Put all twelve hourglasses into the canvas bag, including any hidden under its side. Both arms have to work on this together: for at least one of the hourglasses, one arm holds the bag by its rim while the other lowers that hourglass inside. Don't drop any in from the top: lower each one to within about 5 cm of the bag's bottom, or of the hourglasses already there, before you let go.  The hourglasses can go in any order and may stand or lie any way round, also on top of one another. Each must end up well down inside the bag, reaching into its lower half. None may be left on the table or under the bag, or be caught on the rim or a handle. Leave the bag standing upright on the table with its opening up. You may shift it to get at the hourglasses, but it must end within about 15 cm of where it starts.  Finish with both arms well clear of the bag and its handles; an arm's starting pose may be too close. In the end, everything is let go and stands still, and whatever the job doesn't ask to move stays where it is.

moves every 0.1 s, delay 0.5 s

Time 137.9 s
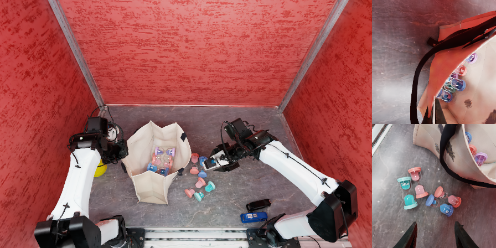C551 R530677340446584505457468585048 L442672352525588541592465519002

R506524486503489506500
R503523487503490505500
R500513491503492505500
R494509494502495505500
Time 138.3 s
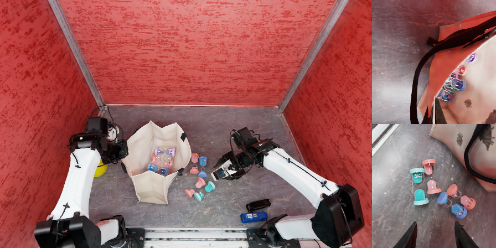C551 R537687336445583500449467579048 L442672352525588541592465519002

R490508496501497505500
R490510494499498504500
R490508494498498503500
R490506494498499503500
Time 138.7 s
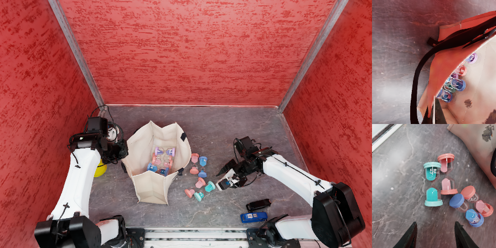C551 R541698332444583496442465574048 L442672352525588541592465519002

R491505494497500502500
R492505493497500502500
R493505493496500502500
R494505493496500501500
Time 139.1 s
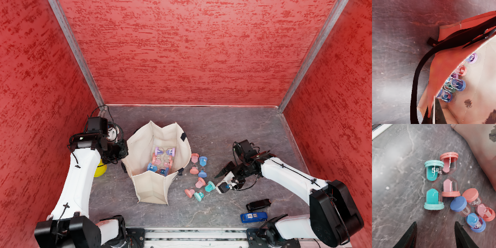C551 R540702332442582497441461570048 L442672352525588541592465519002

R496503493496501501500
R497501492496501501500
R499500492496501501500
R499499492497500501500
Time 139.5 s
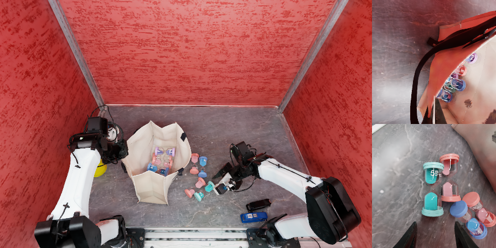C551 R537704332442581497440459569048 L442672352525588541592465519002

R499499492497500501500
R500499492496500500500
R500498493497500501500
R500497495
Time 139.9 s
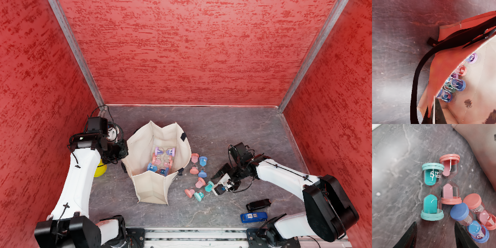C551 R536706332441581497441459569048 L442672352525588541592465519002

R499497496
R500497497
R500498498
hold
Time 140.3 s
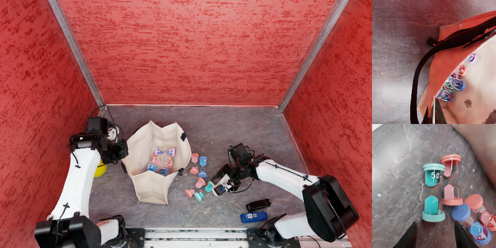C551 R536706331441581496441460570048 L442672352525588541592465519002

hold
hold
hold
hold
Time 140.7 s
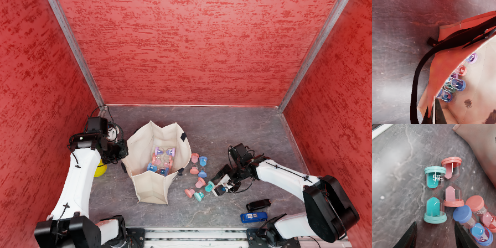C551 R536706330441580495441461571048 L442672352525588541592465519002

R491512500
R481523499500501500500
R482523501
R482526506501503499500
R481525512503504499500
R481525511504503499500
R483523511504503499500
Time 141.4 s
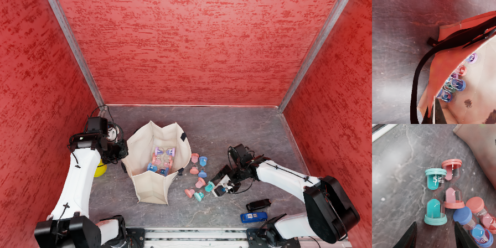C551 R535707329440580494441461570048 L442672352525588541592465519002

R489516512504504499495
R492512511504503499495
R495510510503503499492
R497510508503502499492
